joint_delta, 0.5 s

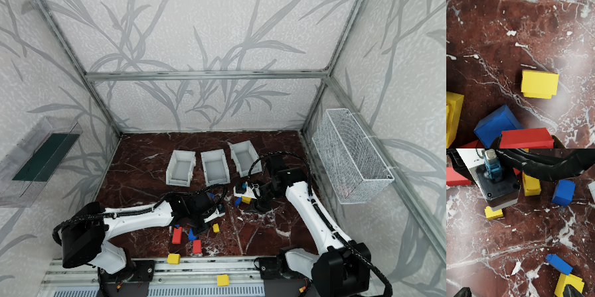R joints 11 70 59 -67 -39 -73, 196 -156 185, 2 64 -77, 100 -2 2, 64. L joints -61 92 55 -34 3 7, 156 6 61, 10 -29 -95, -93 -37 1, 31. Camera -109 -68 886, 63 0 -78, -2 -100 -1

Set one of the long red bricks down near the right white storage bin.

R597556394820434632488 L656458486480583709469
